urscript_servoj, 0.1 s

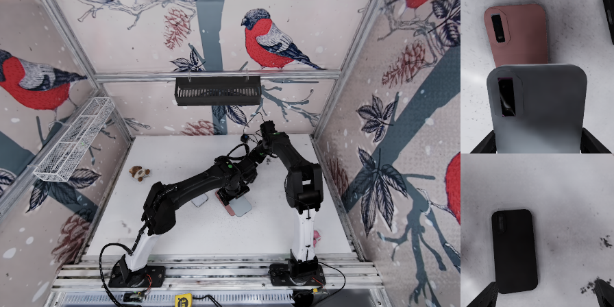R joints 10 122 105 -48 -17 -42, 494 -167 118, 34 37 -86, 82 -57 8, 92. L joints -53 128 117 -70 -2 -85, 282 -72 100, 12 -8 -99, 51 -85 14, 75. Camera -127 -60 883, 64 1 -76, -1 -100 -1
servoj([0.1730, 2.1277, 1.8329, -0.8307, -0.2999, -0.7417]) # right
rq_move(2) # right
servoj([-0.9278, 2.2377, 2.0447, -1.2243, -0.0389, -1.4778]) # left
rq_move(49) # left

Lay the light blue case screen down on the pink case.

servoj([0.1601, 2.2172, 1.9368, -1.0276, -0.2827, -0.8530]) # right
rq_move(0) # right
servoj([-0.9247, 2.3720, 2.1161, -1.2865, -0.1657, -1.5524]) # left
rq_move(67) # left
